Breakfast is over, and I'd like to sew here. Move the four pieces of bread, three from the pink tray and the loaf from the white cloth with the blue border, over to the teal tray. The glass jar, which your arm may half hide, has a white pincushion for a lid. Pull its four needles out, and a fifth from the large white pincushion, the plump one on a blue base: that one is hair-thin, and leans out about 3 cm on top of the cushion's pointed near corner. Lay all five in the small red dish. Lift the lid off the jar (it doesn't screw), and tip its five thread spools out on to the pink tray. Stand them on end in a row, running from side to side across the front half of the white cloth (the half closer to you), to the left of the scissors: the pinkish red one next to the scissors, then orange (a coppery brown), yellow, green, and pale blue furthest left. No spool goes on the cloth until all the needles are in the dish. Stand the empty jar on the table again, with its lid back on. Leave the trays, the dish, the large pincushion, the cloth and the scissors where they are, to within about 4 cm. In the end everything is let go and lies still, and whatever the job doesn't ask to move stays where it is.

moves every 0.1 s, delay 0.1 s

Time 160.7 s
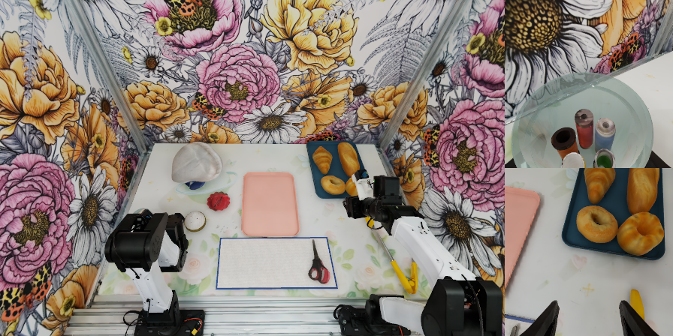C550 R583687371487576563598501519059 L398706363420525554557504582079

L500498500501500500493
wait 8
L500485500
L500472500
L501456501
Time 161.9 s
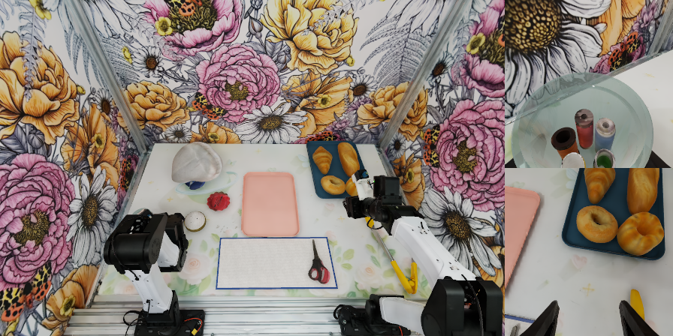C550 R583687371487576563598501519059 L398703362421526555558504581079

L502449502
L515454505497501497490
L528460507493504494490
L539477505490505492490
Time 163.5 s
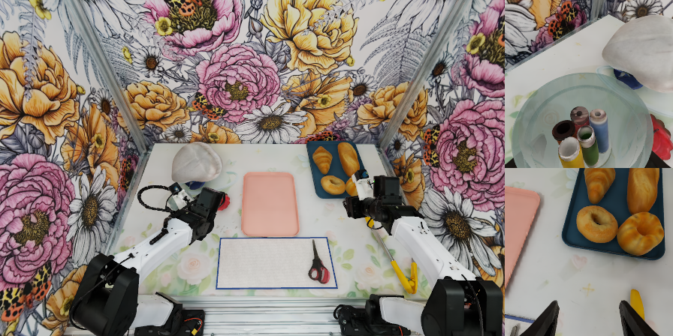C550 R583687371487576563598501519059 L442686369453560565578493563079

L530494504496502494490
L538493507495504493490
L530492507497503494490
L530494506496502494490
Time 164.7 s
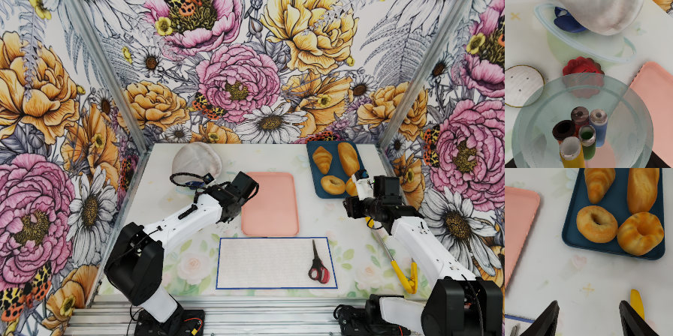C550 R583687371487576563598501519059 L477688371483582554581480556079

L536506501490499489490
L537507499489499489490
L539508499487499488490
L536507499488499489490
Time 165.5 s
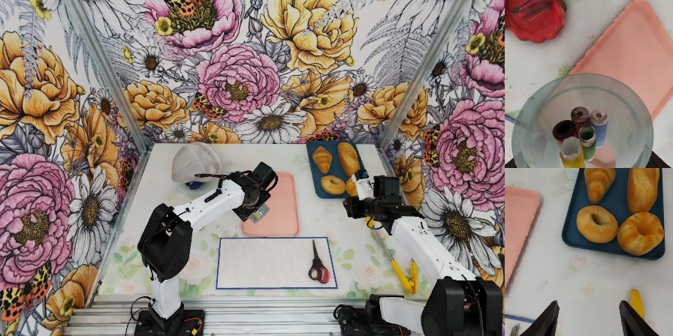C550 R583687371487576563598501519059 L501694372507594534574472561079

L541509496487500487490
L539507498488500488490
L542508498487500487490
L544508496486500486490
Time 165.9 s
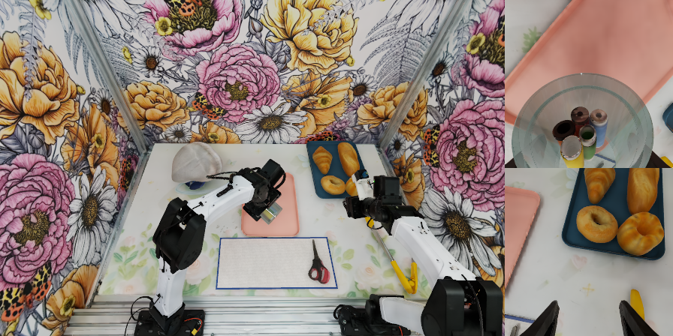C550 R583687371487576563598501519059 L513697372519595524570470565079

L540507496487500487490
L539507497486500485490
L538507498484500483490
L530505500483500482490
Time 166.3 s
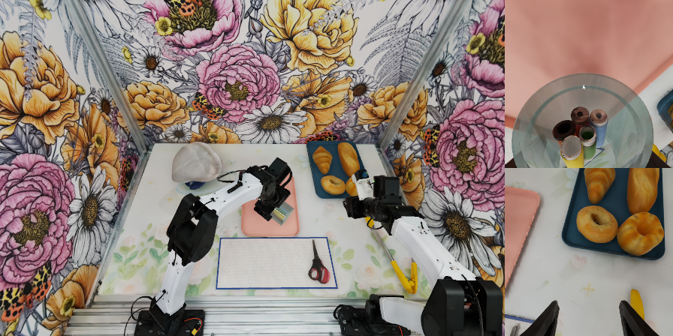C550 R583687371487576563598501519059 L524700372531594513566469569079

L521503500483500481490
L509500501484500481490
L504497503484500481490
L504497501485501482490
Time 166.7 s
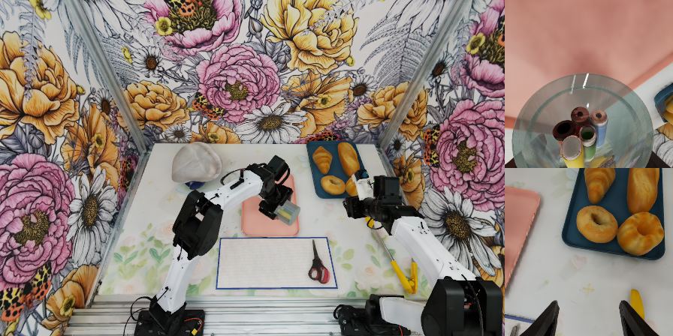C550 R583687371487576563598501519059 L527701374546589502559468574079

L504500496485502484490
L505501493485503485490
L505500491486504486490
L504499492486504486490
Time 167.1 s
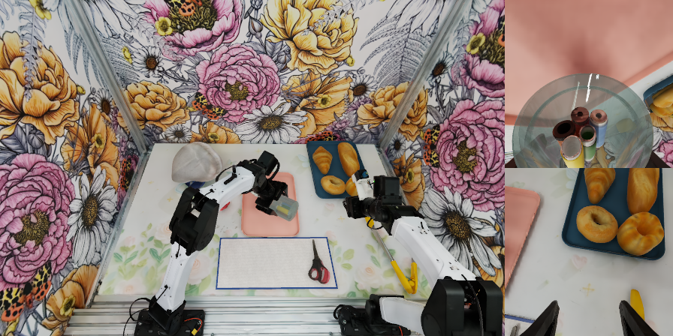C550 R583687371487576563598501519059 L526700376556583495555468577079

L503498493486503486490
L503497493486503485490
L503497493486504485490
L504496493486504485490
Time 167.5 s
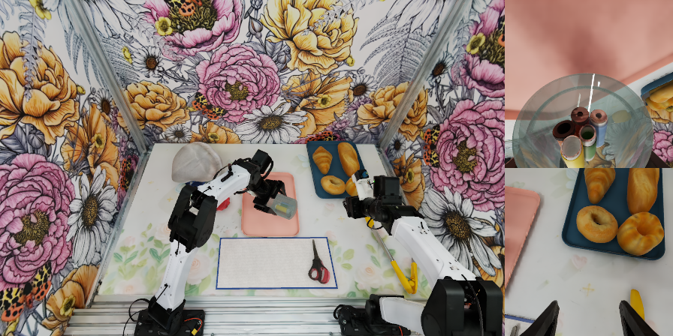C550 R583687371487576563598501519059 L525699377563577489551469580079

L504496492486504485490
L510490488487504486490
L515485484489505487490
L516484483491505488490
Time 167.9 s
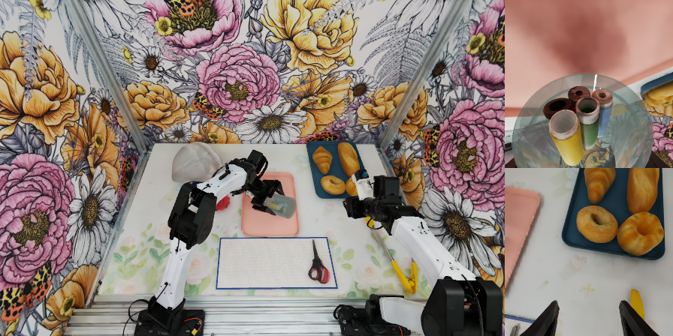C550 R583687371487576563598501519059 L525700377569571484550471582079

L517483483491504490490
L518482481491503491490
L520480479491503491490
L520477478491503490490
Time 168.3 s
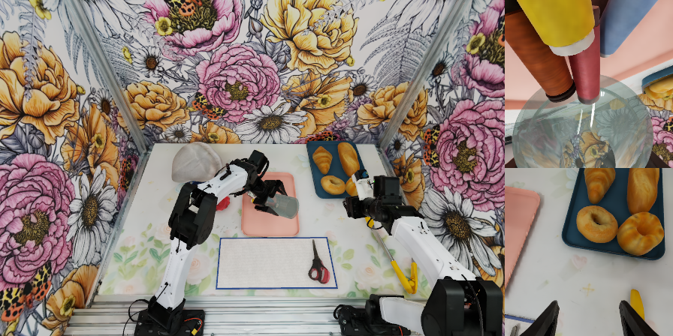C550 R583687371487576563598501519059 L528698375571568481549471582079

L515478481492503491490
L510479485493503492490
L507478488494503492490
L506478489495503493490
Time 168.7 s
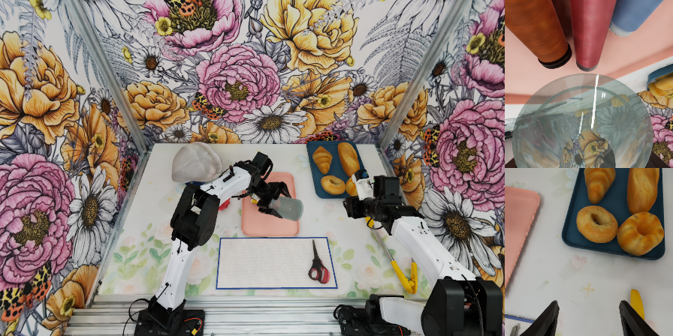C550 R583687371487576563598501519059 L530698373572567479549473583079

L506478489495503493490
L506479489495502493490
L506479490495502493490
L505481492497502494490
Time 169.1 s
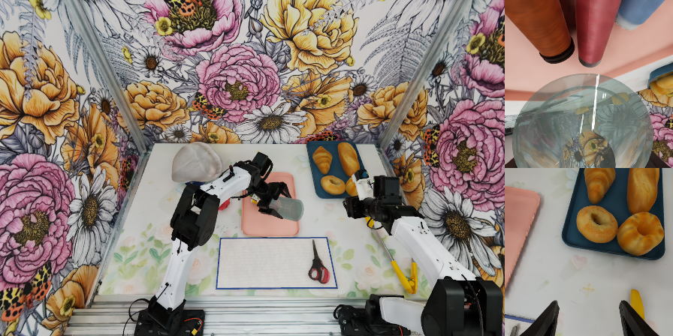C550 R583687371487576563598501519059 L531697372573565477549474583079

L504485494498502495490
L503490497499501497490
L502496499
hold
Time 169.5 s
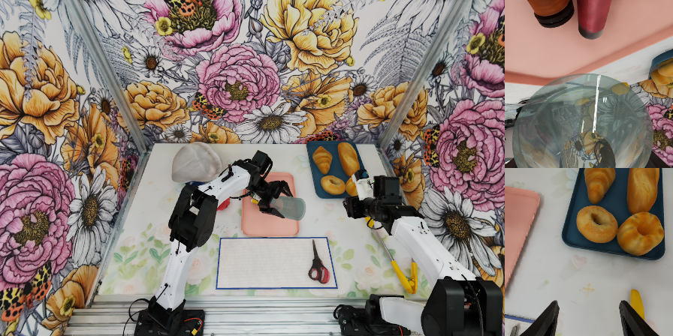C550 R583687371487576563598501519059 L531693370575561475549474583079

hold
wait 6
L500499502504500504490
L499496502507500508490
L498494503511500514490
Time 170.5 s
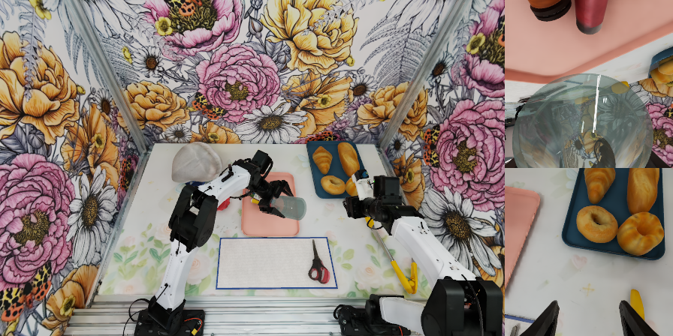C550 R583687371487576563598501519059 L532691370575562476549473583079

L495493502515500519490
L492494502517499522490
L488494503519499524490
L483496505519498526490
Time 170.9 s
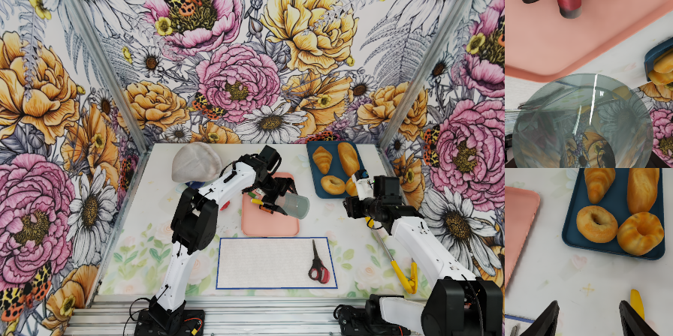C550 R583687371487576563598501519059 L534687370565574484554469578079

L479497508520498527490
L469500508520497527490
L460501508521497528490
L448503509520497527490
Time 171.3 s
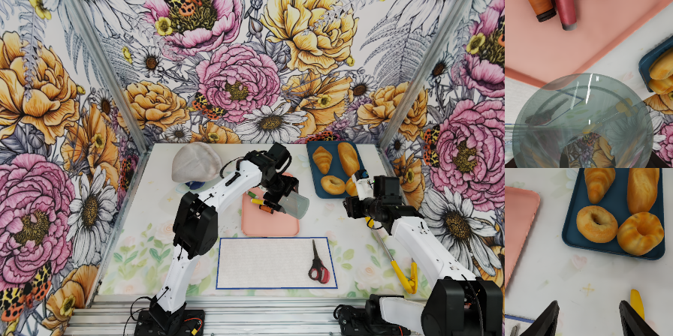C550 R583687371487576563598501519059 L531684370549587498560467573079

L440506510520497527490
L446511510516497524490
L446512510516498525490
L444512512518498525490
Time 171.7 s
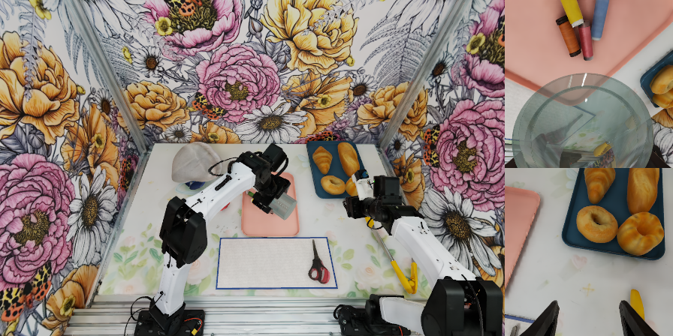C550 R583687371487576563598501519059 L519683369534593511565468569079

L450511512516498522490
L447507513517498523490
L445504516520498523490
L450506515517497522490
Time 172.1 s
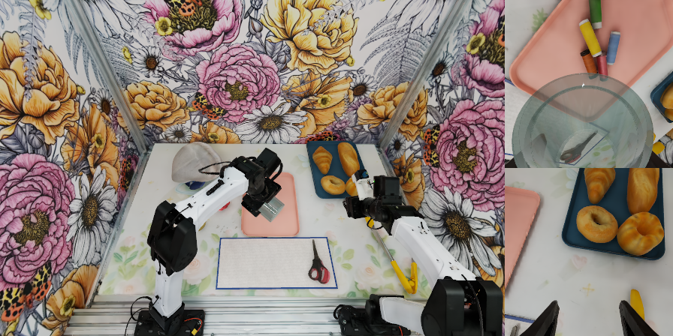C550 R583687371487576563598501519059 L508684368521595521570470564079

L445506515518497524490
L444504517520497525490
L448506515517497523490
L444503515518497525490
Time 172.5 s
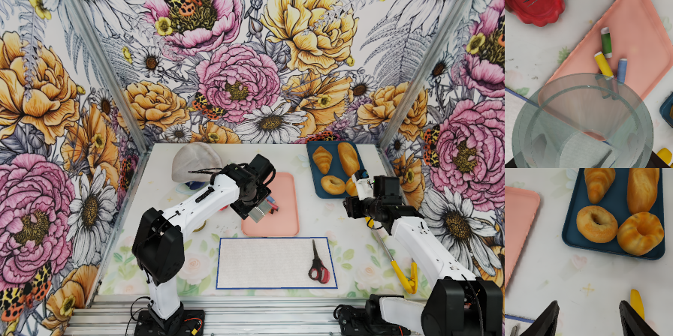C550 R583687371487576563598501519059 L496685367509594532574473561079

L442500517521497526490
L448501516519497524490
L444500515519496525490
L441498517520495526490
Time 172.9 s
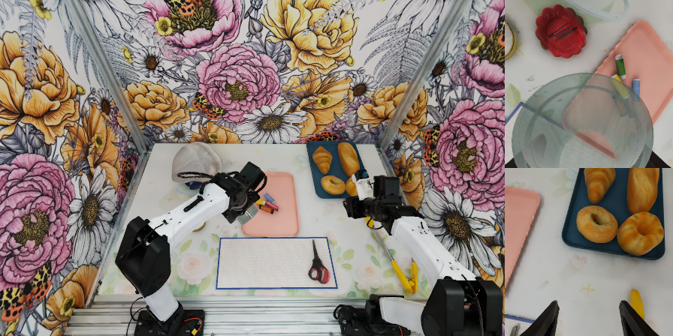C550 R583687371487576563598501519059 L486685367498590543578475557079

L444499516519495525490
L440497514518493526490
L439495514518492527490
L437495512518491527490
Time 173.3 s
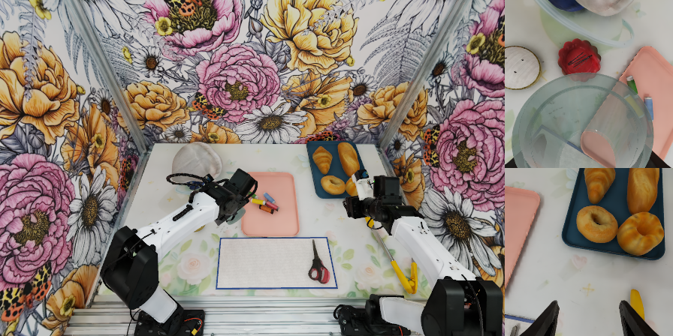C550 R583687371487576563598501519059 L474685367487584552580478555079

L433495509517490528490
L432494508516489528490
L431493507516488528490
L444492508514489525490
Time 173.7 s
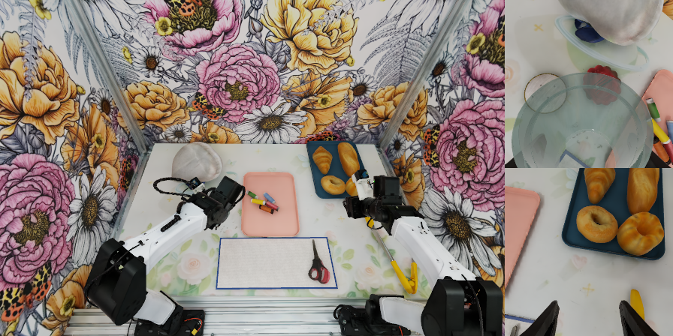C550 R583687371487576563598501519059 L459686367474576559580483557079

L444492506513488524490
L442491504513487525490
L433492501513485526490
L441491500511486524490
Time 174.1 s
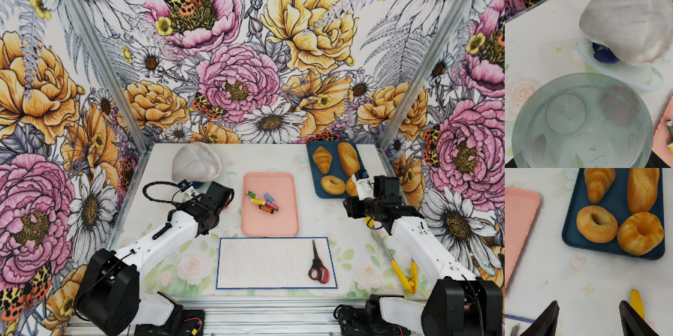C550 R583687371487576563598501519059 L447687367463569562578487561079

L442490500511486524490
L442489500511485525490
L436490497511484526490
L443489496510485524490
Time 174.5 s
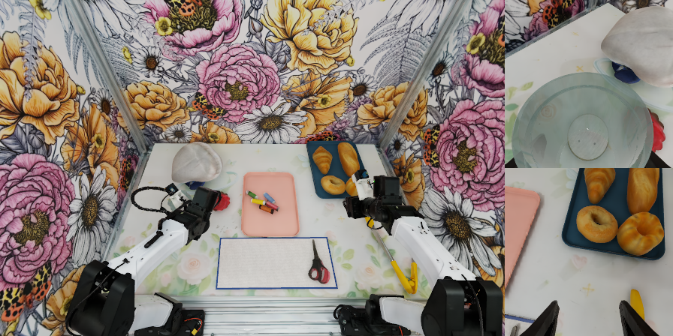C550 R583687371487576563598501519059 L435688367453561563575491565079

L444487495510485524490
L443485495511484524490
L437487493511482525490
L445486493509483523490
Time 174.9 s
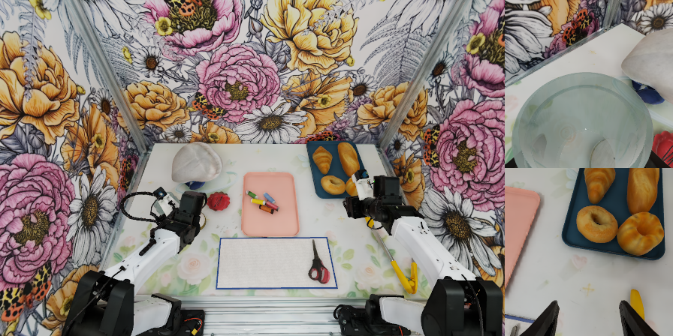C550 R583687371487576563598501519059 L422688366442552563572495569079

L447487492509483523490
L446487491510483522490
L440491488511481522490
L449492488509482520490
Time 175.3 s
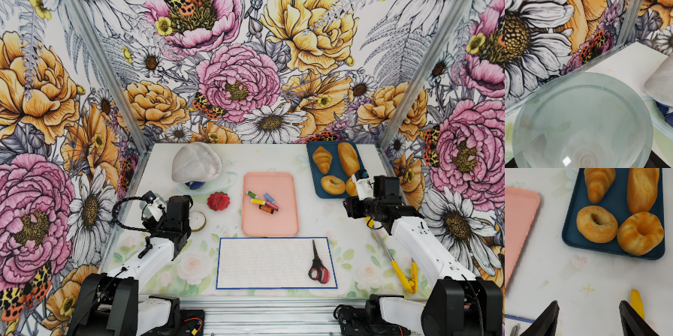C550 R583687371487576563598501519059 L409689365432540562567499574079

L464504491507485516490
L475512492507487513490
L478520491507488511490
L479515487506487510490
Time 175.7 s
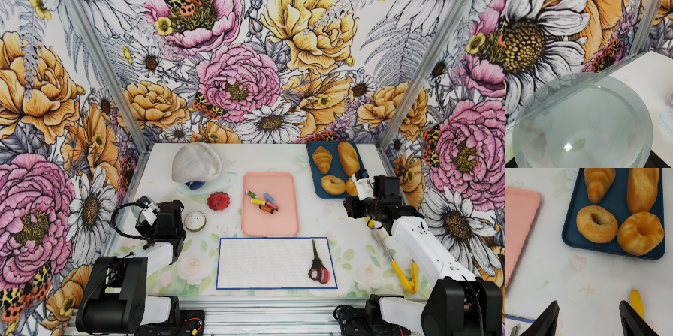C550 R583687371487576563598501519059 L403696366428534560565504576079

L481508487507487509490
L483500489509488508490
L484502488508488507490
L484505484505488507490
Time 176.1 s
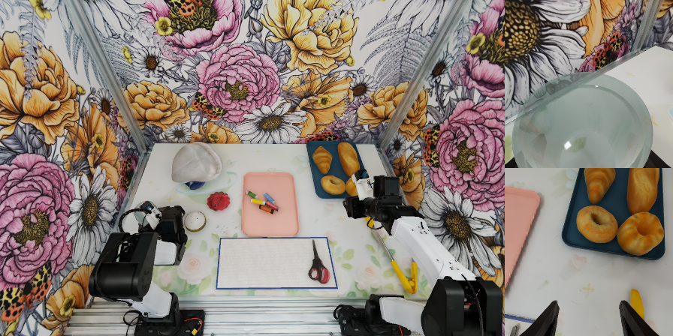C550 R583687371487576563598501519059 L402701367427531561565503576079

L484504483504488507490
L484503483504488507490
L484503482503488506490
L484504481503487506490
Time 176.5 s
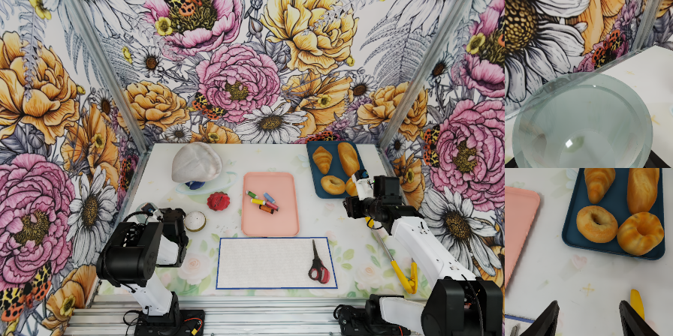C550 R583687371487576563598501519059 L402704367427530561565502576079

L484505481502487506490
L484504480502488506490
L484500480502488506490
L485500479501488506490
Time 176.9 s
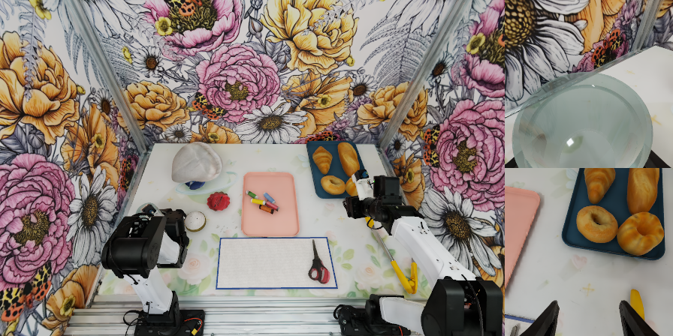C550 R583687371487576563598501519059 L402705368427529562565501576079

L485500479500488506490
L485500479500488506490
L485500479500488506490
L485500480500488505490
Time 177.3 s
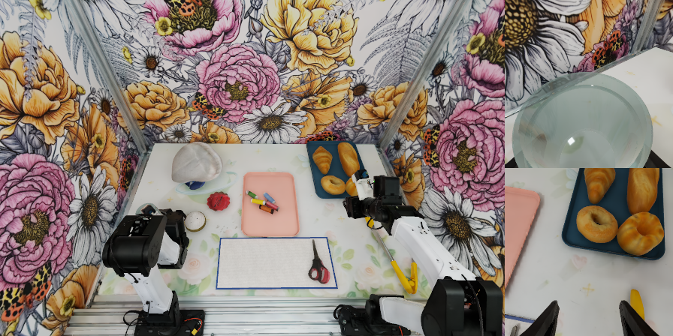C550 R583687371487576563598501519059 L402705367426528561564500577079

L487499482499489504490
L489499486499491504490
L493499490499493503490
L496498495500496502490
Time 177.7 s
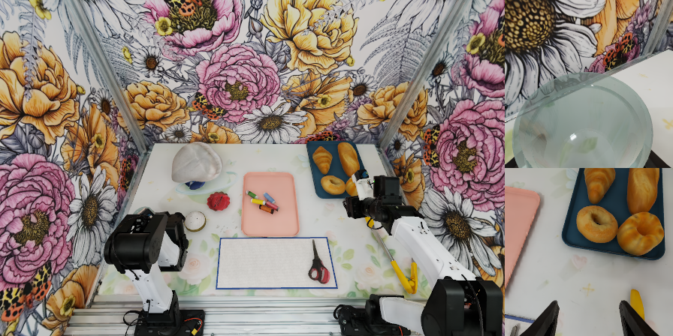C550 R583687371487576563598501519059 L399706363421526555558503581079

L498498497
hold
hold
L501498502
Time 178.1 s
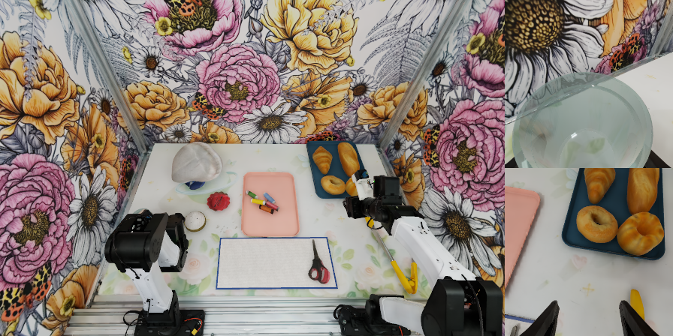C550 R583687371487576563598501519059 L398706362419525553556504583079

L501498502
L501498502
L501498502
L501498502
L501498502
L501498502
L501498502
L500499502501500500514
L500499502501500500514
L500499502500500500511
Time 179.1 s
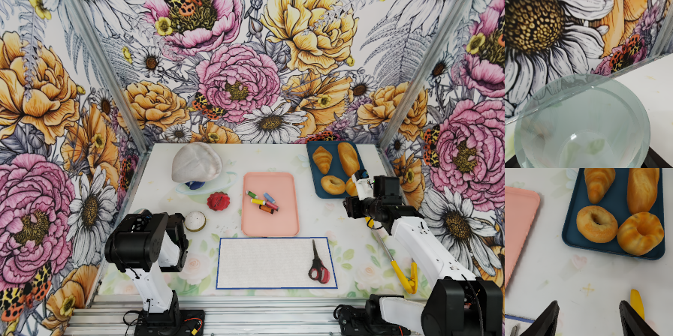C550 R583687371487576563598501519059 L398704363419522554555501583091

L501506499496501499500
L501509497494501499500
L501511497494501499500
L508504494495502499500
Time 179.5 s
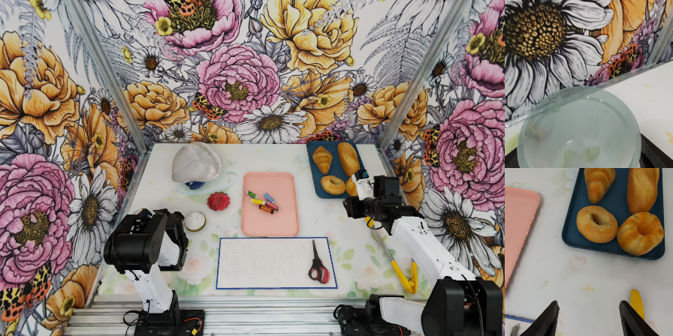C550 R583687371487576563598501519059 L398703363419522554555501583092

L515494492496502499500
L519486489
L519483485
L518484481493500497500
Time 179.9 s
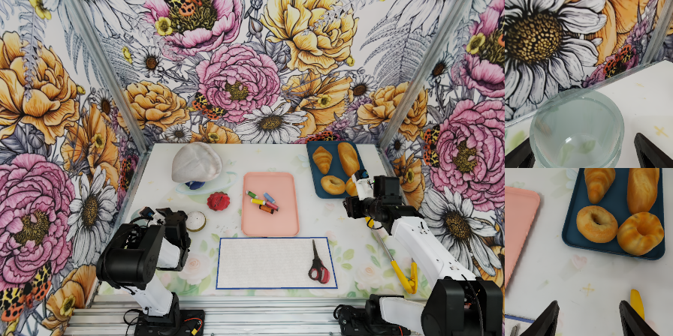C550 R583687371487576563598501519059 L403697362420522556558499582092

L518483479489501494500
L517478479485502489500
L516478479480504485500
L515493480473507484500
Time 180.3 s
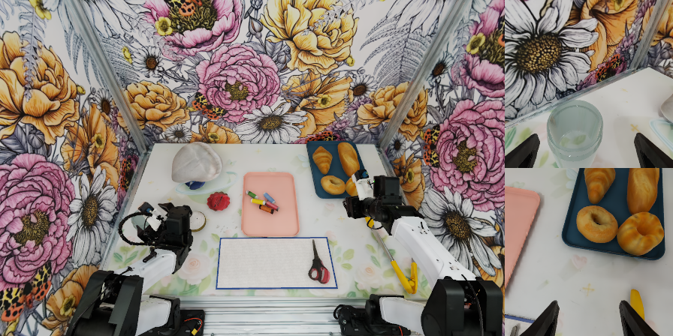C550 R583687371487576563598501519059 L409682360425528559560492580092

L516506481469511484500
L518519486468515485500
L519524491470517485500
L519522495473518485500
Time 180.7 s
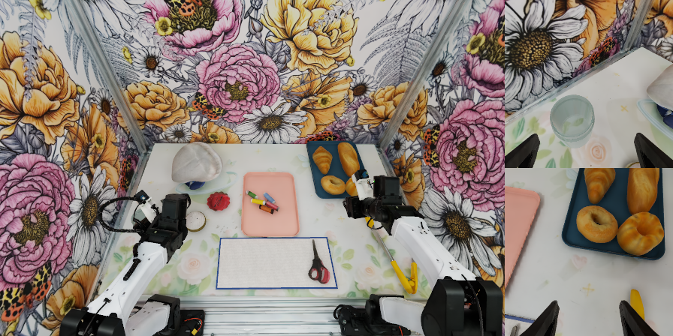C550 R583687371487576563598501519059 L414680358437551559568501573092

L521517500476519485500
L523514503478520486500
L524513504479521486500
L527516506479520485500
